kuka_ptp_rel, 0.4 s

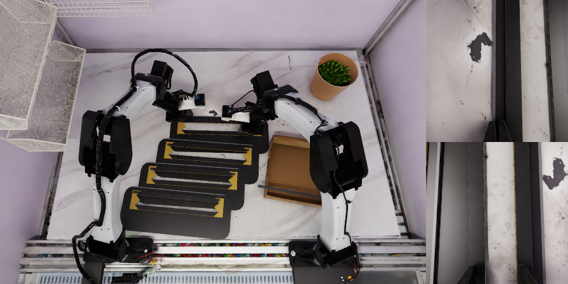R joints 21 129 95 -45 -26 -65, 404 -65 20, 0 47 -88, 100 -1 -1, 39. L joints -12 136 103 -49 32 76, 449 112 16, 1 -55 -84, -100 1 -2, 0. Camera 40 24 863, 34 0 -94, 2 -100 0

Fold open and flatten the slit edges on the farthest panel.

R: PTP_REL {A1 0.05, A2 -0.26, A3 -1.38, A4 1.84, A5 -0.01, A6 0.17}
L: PTP_REL {A1 0.08, A2 -0.09, A3 -0.17, A4 0.03, A5 0.01, A6 0.09}
